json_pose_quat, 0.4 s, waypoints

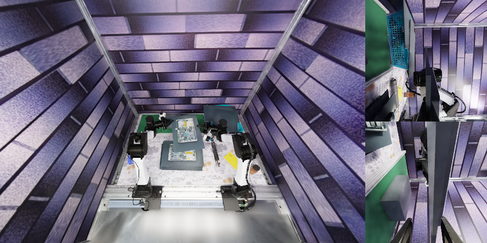R 419 -67 195, 11 99 0, 1 0 100, 36. L 481 146 202, 28 -96 1, -1 0 100, 3. Camera -99 47 920, 63 1 -78, 0 -100 -2
{"right": {"position": [0.419, -0.067, 0.195], "rotation": [0.036, 0.045, 0.705, 0.707], "gripper": 0.036}, "left": {"position": [0.481, 0.146, 0.202], "rotation": [0.702, 0.698, 0.097, 0.105], "gripper": 0.003}}

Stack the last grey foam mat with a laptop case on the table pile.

{"right": {"position": [0.422, -0.066, 0.199], "rotation": [0.045, 0.042, 0.704, 0.708], "gripper": 0.031}, "left": {"gripper": 0.000}}
